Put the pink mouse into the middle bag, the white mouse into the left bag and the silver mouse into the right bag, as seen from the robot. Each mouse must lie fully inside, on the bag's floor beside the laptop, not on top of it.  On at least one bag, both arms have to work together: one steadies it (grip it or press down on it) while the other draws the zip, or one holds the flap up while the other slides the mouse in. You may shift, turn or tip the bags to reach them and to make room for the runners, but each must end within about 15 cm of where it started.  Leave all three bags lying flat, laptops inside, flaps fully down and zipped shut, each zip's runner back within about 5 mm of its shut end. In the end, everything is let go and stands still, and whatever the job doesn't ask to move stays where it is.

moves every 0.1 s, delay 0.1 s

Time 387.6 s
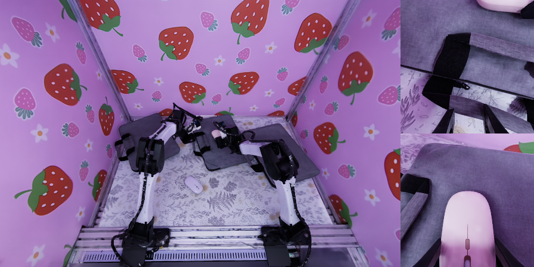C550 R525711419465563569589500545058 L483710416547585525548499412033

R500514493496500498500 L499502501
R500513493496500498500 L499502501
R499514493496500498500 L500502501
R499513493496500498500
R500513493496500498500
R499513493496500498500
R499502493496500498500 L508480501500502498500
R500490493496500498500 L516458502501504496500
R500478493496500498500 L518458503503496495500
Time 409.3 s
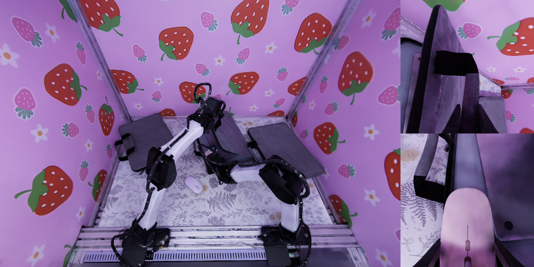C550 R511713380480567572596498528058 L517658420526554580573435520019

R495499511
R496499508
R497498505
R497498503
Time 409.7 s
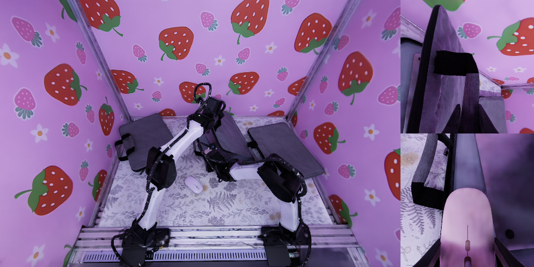C550 R510713382480567572596498528058 L517658420526554580573435520019

R497498503
R497498503
R497498503
R498499502
hold
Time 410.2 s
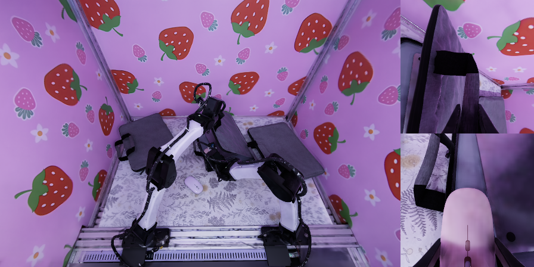C550 R510712383479566572596499529058 L517658420526554580573435520019

R500502499
R500502499
hold
hold
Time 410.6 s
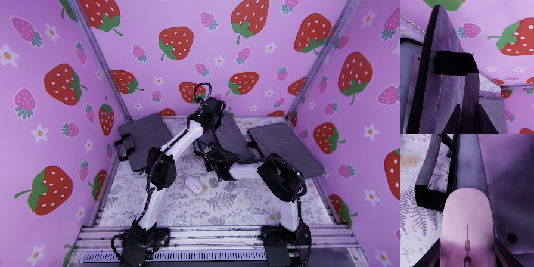C550 R510712382479567571596499529058 L517658420526554580573435520019

hold
R502503503
R503506506500502500500
R503506507
R501506505
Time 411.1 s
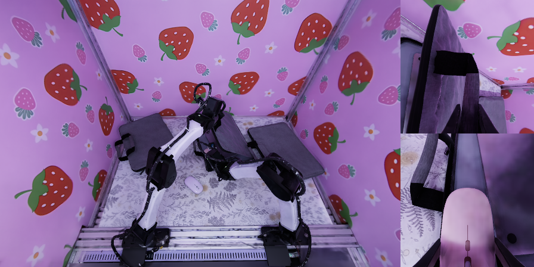C550 R511714383480568571596498529058 L517658420526554580573435520020

R499504503
R498502503
R498503503502501502500
R498503503502501503500
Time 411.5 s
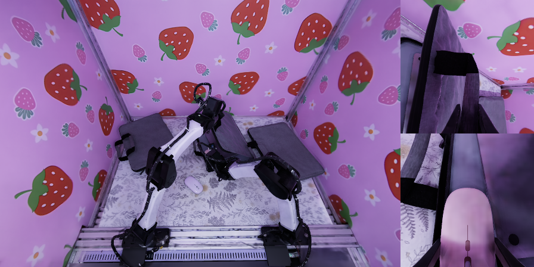C550 R511717383481569570596498528058 L517658420526554580573435520020

R498503503502501503500
R498501503502501503500
R499499502502501502500
R499498502502501502500
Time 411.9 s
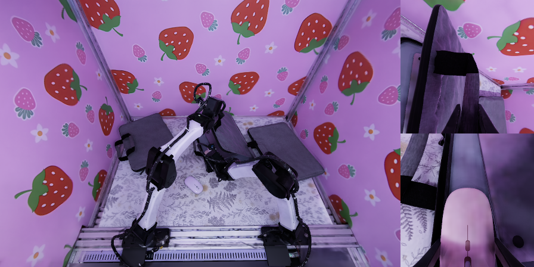C550 R511718384481569570596498528058 L517658420526554580573435520020

R499498502502501502500
R499497502502501502500
R500498501
hold
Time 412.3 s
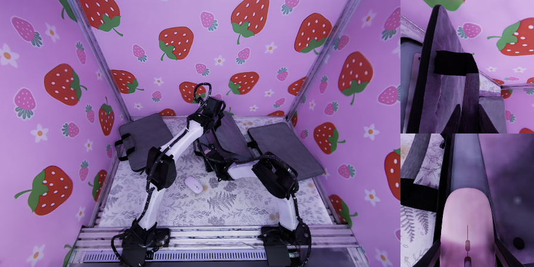C550 R510717384480567571596499528058 L517658420526554580573435520020

hold
R502502499
R503503498
R503503498
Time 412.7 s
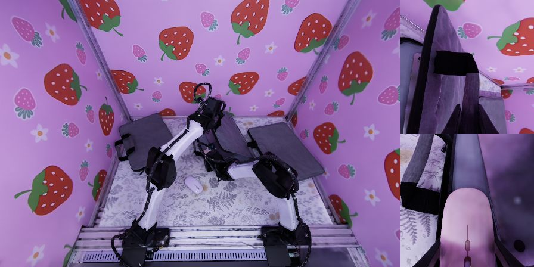C550 R510717384479567572596499528058 L517658420526554580573435520020

R502502498
hold
hold
R500500500500500500514
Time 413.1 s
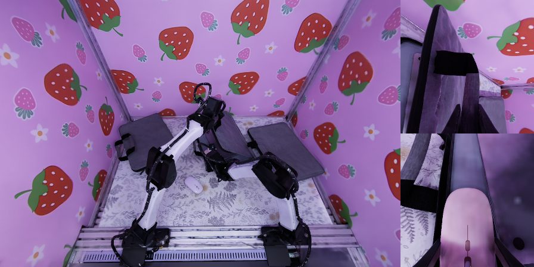C550 R510718384480567572596499528058 L517658420526554580573435520020

R500500500500500500510
R500500500500500500506
R499501498
R500502499
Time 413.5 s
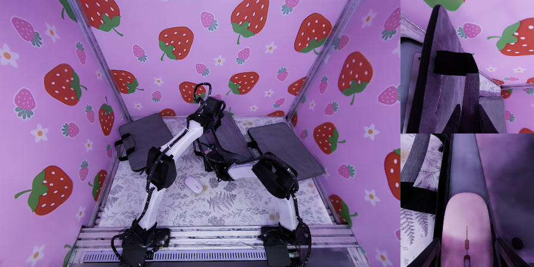C550 R510717384480566572596499527067 L517658420526554580573435520020

R500501499
hold
R500494497
R500487495
R501484482
R503481470
R504482459
R502485455
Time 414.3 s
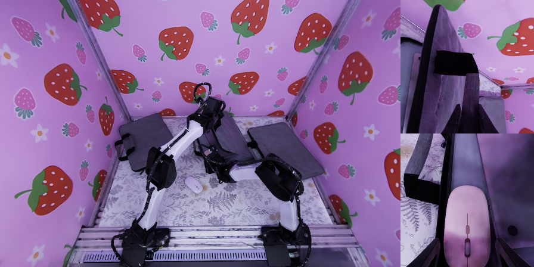C550 R511715377480567571596498529067 L517658420526554580573435520020

R504489462
R508491463501503501500
R512491466501504501500
R512489467501504501500
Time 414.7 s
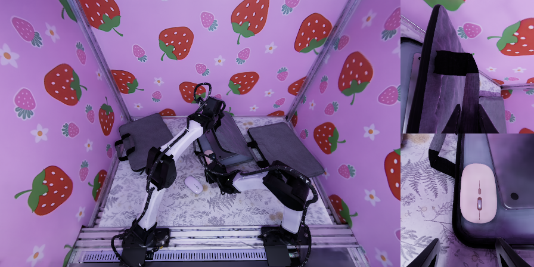C550 R512714363479568570595498530067 L517658420526554580573435520020

R509489479501504502500
R508490483501504502500
R510492485501504501500
R510493483501503500500
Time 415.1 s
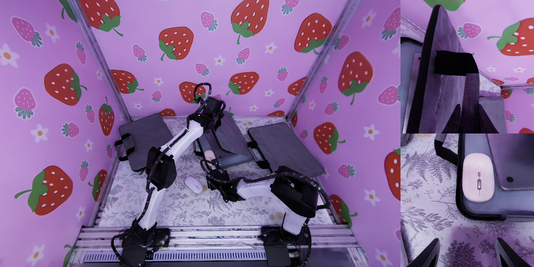C550 R514713357479567571596499529067 L517658420526554580573435520020

R508493484
R507493488501503501500
R507493490501503501500
R507493491501503500500
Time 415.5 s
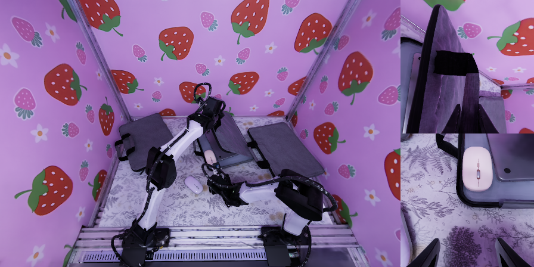C550 R515713352479567571596499529067 L517658420526554580573435520020

R507493491
R507493490
R507494492
R506494495
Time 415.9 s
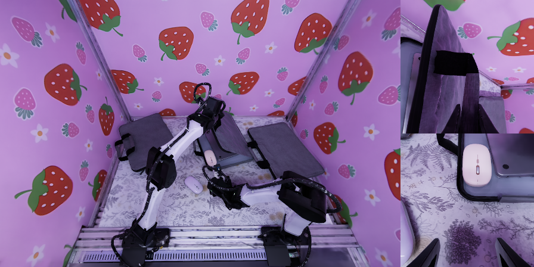C550 R515712349479567571596499529067 L517658420526554580573435520020

R505494498
R505494499
R504494499
R503495499
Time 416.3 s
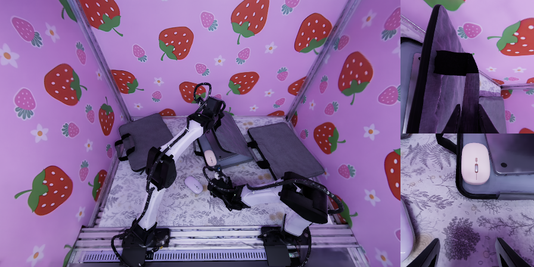C550 R516712349480567572596499528067 L517658420526554580573435520020

R503498500
R502500500
hold
hold
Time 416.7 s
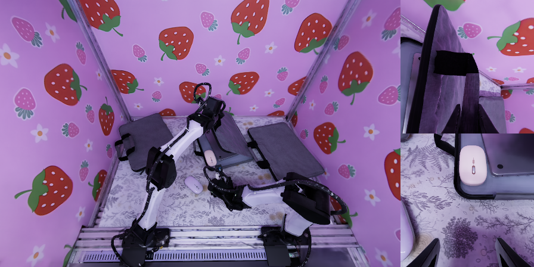C550 R517711349481567572596498527067 L517658420526554580573435520020

hold
hold
R507493500
R514488500
R520483499
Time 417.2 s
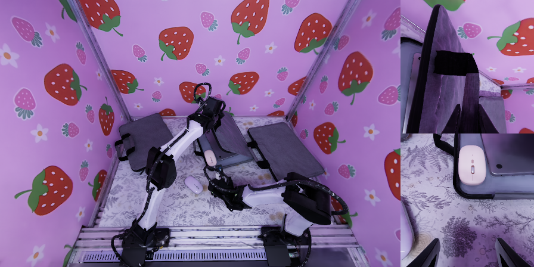C550 R518709348481566572596499527067 L517658420526554580573435520020

R522483500
R525486502 L494513498499500506500
R528490502498498497500 L488525497498500511500
R532492505497497497494 L484535495496500515500
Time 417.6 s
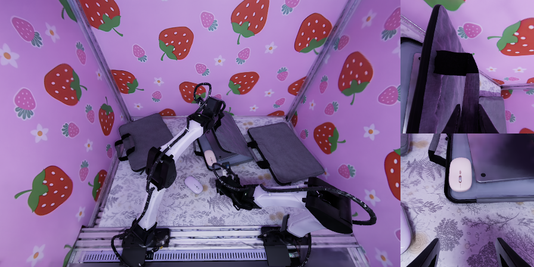C550 R526702350481564574597501524067 L516660419524555580575437521020

R535493508497496497494 L483538495496500517500
R528496508497495497488 L487529496497500513500
R527497508497494497488 L488530497497500513500
R527498509497493497488 L488532496497500513500
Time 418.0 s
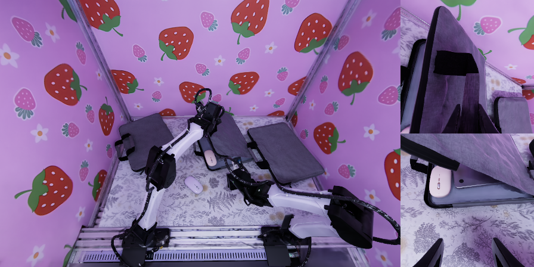C550 R538698353483564575598500522052 L512670418517561577583449523020

R524498508497493498488 L488531497497500513500
R524496508497493498488 L488536496496500515500
R524495509497492499488 L488539497496500517500
R522497508497492499488 L488539497496500517500
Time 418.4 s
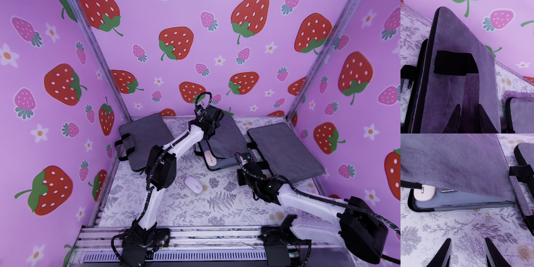C550 R549695358484565575598500521035 L509676418512564576586456524020

R524497508497492499488 L487544496496500519500
R523496508497491499488 L488545496495500519500
R520497507497491499488 L489540497496500517500
R507498503498491500488 L490544497496500518500
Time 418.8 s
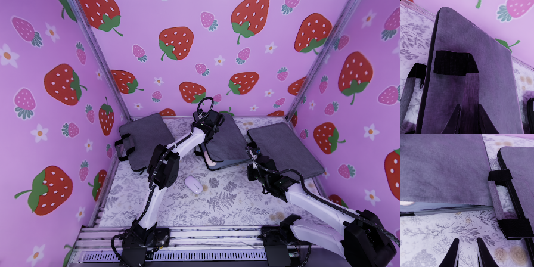C550 R562693362487566574598499518016 L507686417503568573592469525020

R493499500499490500491 L490547497496500519500
R489498500499491501493 L491538497497500516500
R490497501500493501495 L492537497497501515500
R491497502500494501500 L494533497497501514500
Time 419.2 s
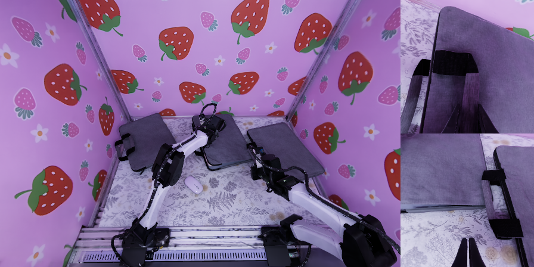C550 R562694361485567573597498522000 L505696417495570571595481526020

R491496502501495502500 L494532497497501514500
R493496503501496502500 L494529497497501514500
R495496503501497501500 L495524497498501513500
R496496504 L495518497498501511500
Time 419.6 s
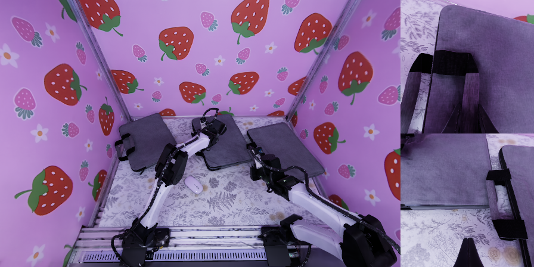C550 R560694361481568571596499527000 L505704416490572569596488526020

R498495504 L495515498499501511500
R499495503 L496512498499501510500
R500496502 L496513497499501510500
R500497502 L495513497499501511500
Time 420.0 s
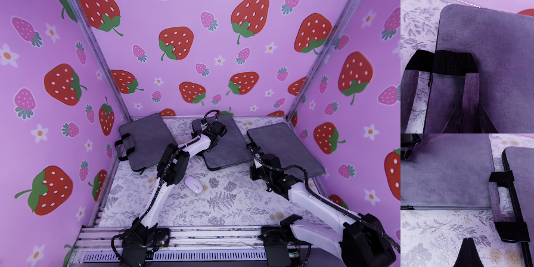C550 R560693361480567571596499528000 L505707416488572568596491526020

R500498502 L495513497498501511500
R500498501 L495514497498501511500
L495511497499501511500
L495508497499501509500
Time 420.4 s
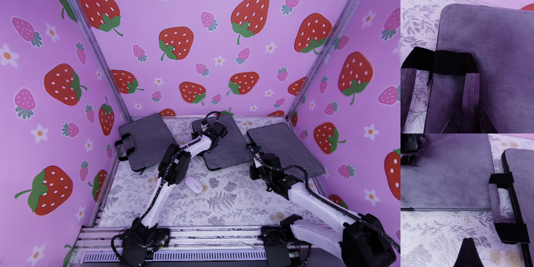C550 R560693361480567572596499528000 L505709416486572568596494527020

L495506497499501509500
L495505497499501508500
L495505497499501508500
L495505497499501508500
L495504497499501508500
L495504497499500507500
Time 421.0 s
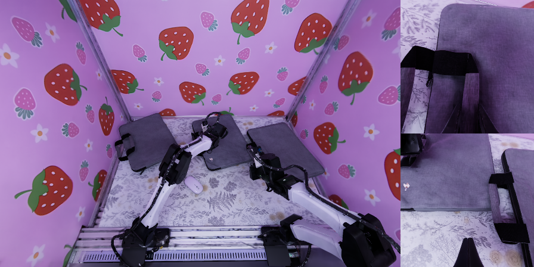C550 R560693361480567572596499528000 L505710416484572568596497526020

L495502498499500505500
L496502498499500504500
L497501499
L497501500
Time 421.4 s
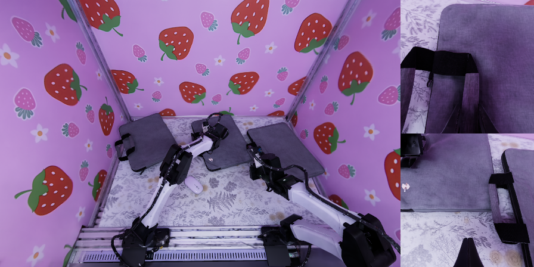C550 R560693361480567572596499528000 L504710416482571567597500526020

L498501500
hold
L498501501
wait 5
L499501500500500501522
L499501500500501501522
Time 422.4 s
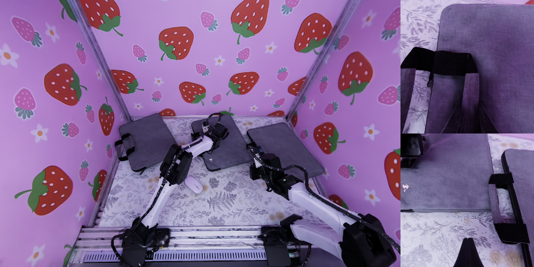C550 R560693361480567572596499528000 L503710416480571567597503526026

L501500500500500498515
L506501500500500494500
L507502500500500494500
L507502500500500494500
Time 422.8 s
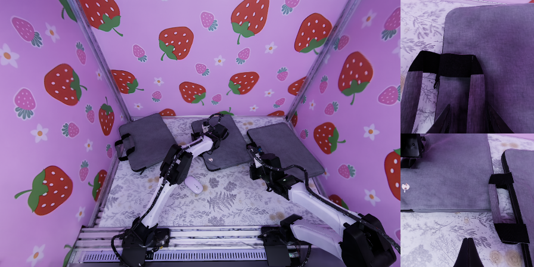C550 R560693361480567572596499528000 L502710416478570568597506525041

L506487500500500494500
L506472500500500495500
L505468500500500496500
L502457501501502497500
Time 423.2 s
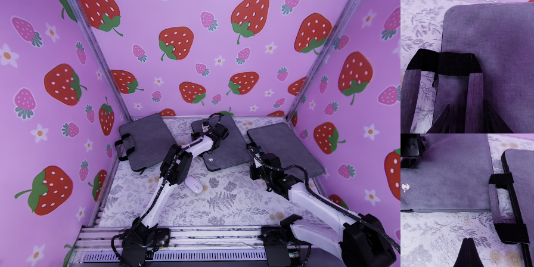C550 R560693361480567572596499528000 L503708415479572566597505525041

L498452502501504497500
L493456501500512497500
L491454504501519497500
L488456506502524496500
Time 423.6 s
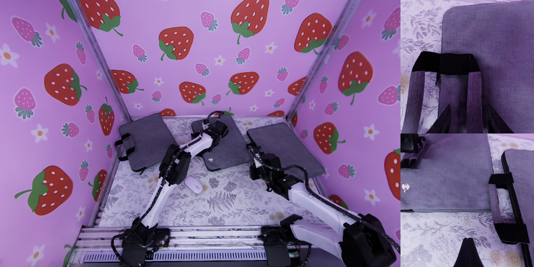C550 R560693361480567572596499528000 L501705414483576563598507518041

L490462510503527495500
L494469510503529495500
L497472509503531495500
L498470508503532495500
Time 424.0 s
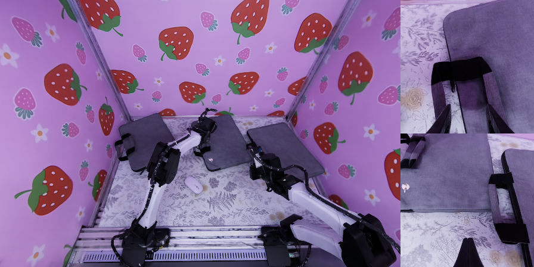C550 R560693361480567572596499528000 L494704415499579561600505495041

L498467508504532495500
L499466508505532495500
L499467507505532495500
L502470505505533496500
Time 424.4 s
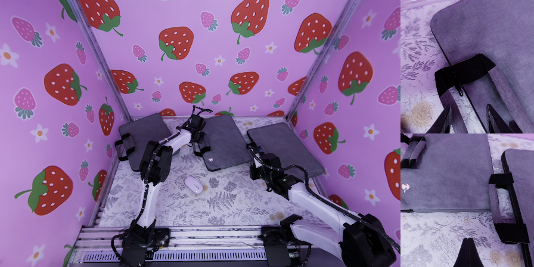C550 R560693361480567572596499528000 L489704416516582555595502469041

L503472503505533497500
R493501513500499500500 L506472502505530497500
R485502526500498500500 L507472502505527497500
R478503538500497500500 L507473504505525497500
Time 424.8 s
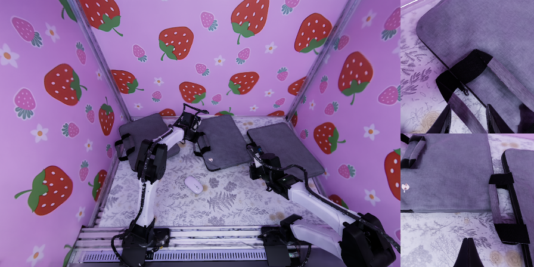C550 R559694364480568571596499528000 L487703417531582548584500446041

R481500531502497501500 L507478503504519497500
R480496532503496502500 L505485502502518498500
R478497533503496502500 L504492500501519499500
R474500540502495501500 L503495500500520499500
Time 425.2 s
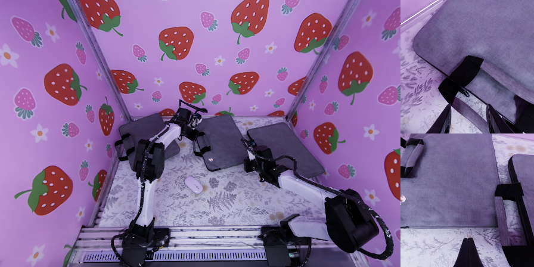C550 R553694374479568570596500529000 L488699418538582543574501432041

R479501530502495500500 L502493500501516498500
R478501529502495500500 L502492500501516498500
R477502530502494500500 L503491499501518498500
R473504538502494499500 L503490501501520498500
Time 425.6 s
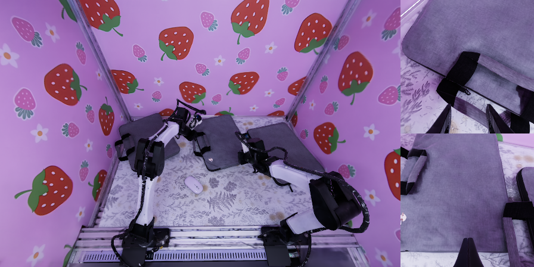C550 R547694385477567570595501531000 L486701418543583536564500423041

R479505528501494499500 L503491500501516498500
R478505527501494499500 L502493498500516498500
R477505529501494499500 L503494496499517498500
R473507536500494499500 L503493498500519498500
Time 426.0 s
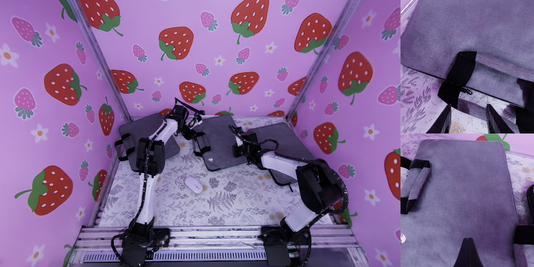C550 R541694395475566571594501533000 L486701419547584529552500415041

R479509526499494499500 L502493496500516498500
R480511524499494498500 L500499495499515498500
R479513525498494498500 L499504496499515498500
R475515532497493497500 L498508499499516498500
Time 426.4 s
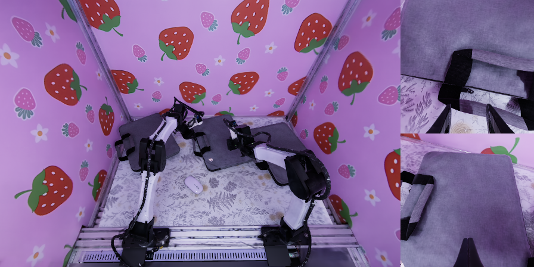C550 R535693407472564571593501536000 L485703419549585522541500409041

R480516522496494497500 L499506498499513498500
R481521519496494497500 L498509498499514498494
R480525520496494497500 L499512498499516498494
R482526519496494497500 L500509499500515497494
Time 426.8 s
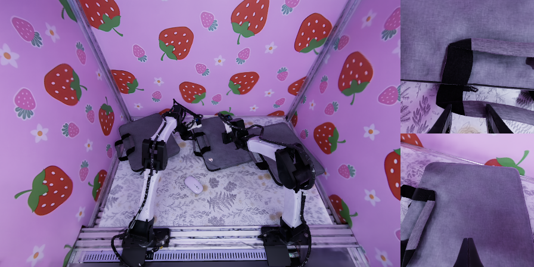C550 R529694417469563571592501539000 L483709421549586515530500404036

R487534510495495497500 L501505495499511497500
R494539499495496496500 L502498490497507497500
R496534496496496497500 L505489493500505496500
R496533496497497497500 L506486497501504495500
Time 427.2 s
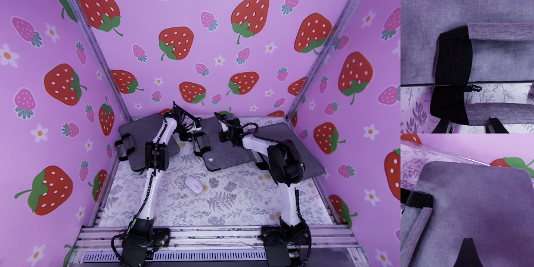C550 R527700420469565569591501541000 L482713420549587510523498403034

R496532497498497498500 L506488496500503495500
R497532496498497498500 L506485499501502495500
R497533494498497498500 L505488499501502496500
R498533493498497498500 L503492499501501497500
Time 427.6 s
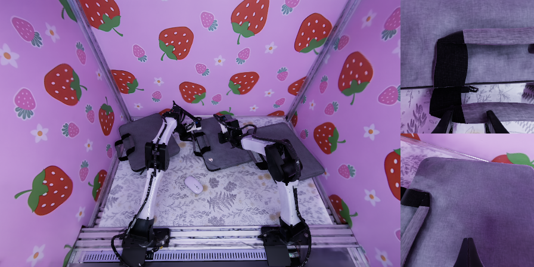C550 R526704421469565569591501541000 L483711420552585509520498402034

R498530494498497498500 L501496499
R497529495498497498500 L500497500
R497527495498497498500 L499492503
R498528494497497498500 L499490504503500500500
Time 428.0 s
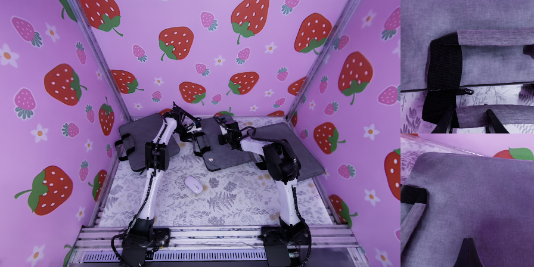C550 R526706421468564570591501541000 L483713419553585507520495402034

R498530493497497497500 L499491504503500500500
R499529493497497497500 L499491504
R499527492497497497500 L500493502
R499524492497497497500 L500493502
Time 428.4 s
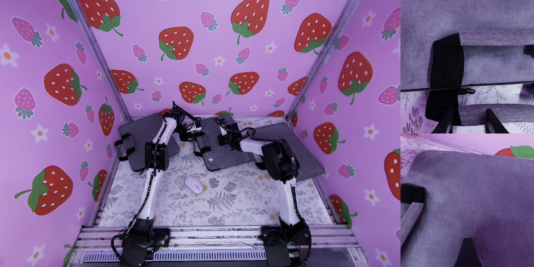C550 R526708421468565569591501541000 L483712419553584508520497402034

R499522493497497498500 L500495501
R499522493497497498500 L500498501
R499522493497497498500
R499521493497498497500
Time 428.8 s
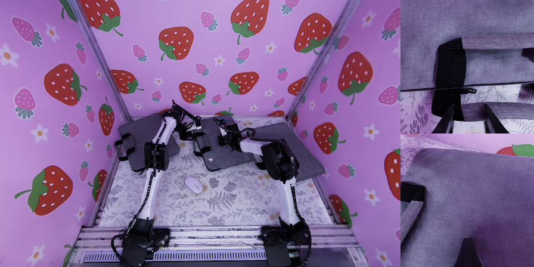C550 R526711421468565569591501542000 L483710420553584510520499402034

R499514495498499498500 L499505498
R500511495497499498500 L499505498
R501511494497500498500 L499505498
R501511494496500498500 L499505498
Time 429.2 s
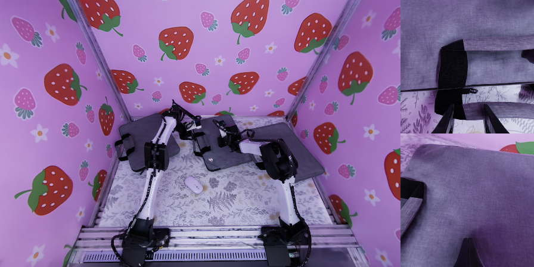C550 R525711421467564569590500543000 L483709420553584510520499402034

R502511494496500498500 L499507498
R502511494496500498500 L499507498
R501511494496500498500 L500507498
R502510494496500498500 L500503500
